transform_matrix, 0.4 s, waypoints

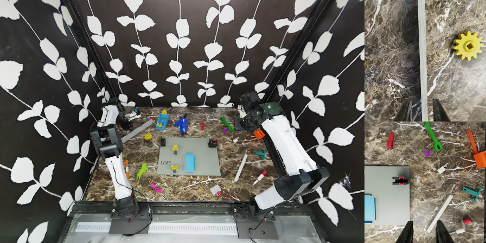R 332 -234 282, 39 -1 -92, -1 -100 0, 25. L 461 401 94, 18 -19 -97, -72 -69 0, 24. Camera -124 59 883, 63 0 -77, 1 -100 1
right matrix: 0.921 -0.012 0.390 0.332 -0.010 -1.000 -0.007 -0.234 0.390 0.003 -0.921 0.282; gripper: 0.025
left matrix: 0.671 -0.720 0.178 0.461 -0.695 -0.694 -0.185 0.401 0.257 0.001 -0.966 0.094; gripper: 0.024

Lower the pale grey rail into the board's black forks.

right matrix: 0.921 -0.011 0.391 0.332 -0.009 -1.000 -0.006 -0.234 0.391 0.001 -0.921 0.282; gripper: 0.024
left matrix: 0.671 -0.719 0.180 0.472 -0.695 -0.695 -0.184 0.392 0.257 -0.002 -0.966 0.037
